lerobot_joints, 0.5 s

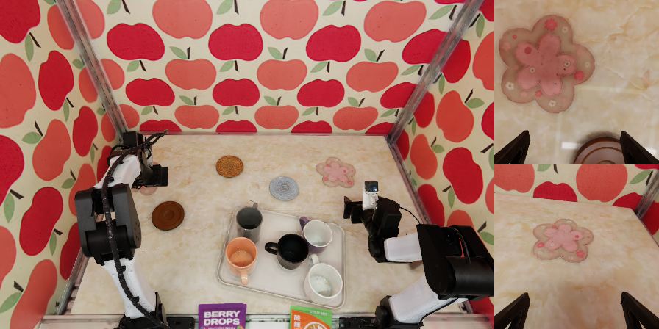R joints -3 92 19 50 -1 -7, 380 -318 72, 92 -3 -39, 1 -99 11, 92. L joints 12 110 82 -40 3 6, 437 386 80, 37 3 -93, 9 -100 1, 87. Camera -129 82 879, 63 -2 -78, -1 -100 2
{"right_j1.pos": -2.7, "right_j2.pos": 91.5, "right_j3.pos": 18.8, "right_j4.pos": 49.8, "right_j5.pos": -0.7, "right_j6.pos": -6.8, "right_grip.pos": 100, "left_j1.pos": 12.0, "left_j2.pos": 109.5, "left_j3.pos": 81.9, "left_j4.pos": -40.2, "left_j5.pos": 3.0, "left_j6.pos": 6.2, "left_grip.pos": 94}

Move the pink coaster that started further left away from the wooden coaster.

{"right_j1.pos": -2.7, "right_j2.pos": 91.5, "right_j3.pos": 18.8, "right_j4.pos": 49.8, "right_j5.pos": -0.7, "right_j6.pos": -6.8, "right_grip.pos": 100, "left_j1.pos": 12.4, "left_j2.pos": 113.8, "left_j3.pos": 81.1, "left_j4.pos": -31.5, "left_j5.pos": -5.0, "left_j6.pos": -11.4, "left_grip.pos": 94}
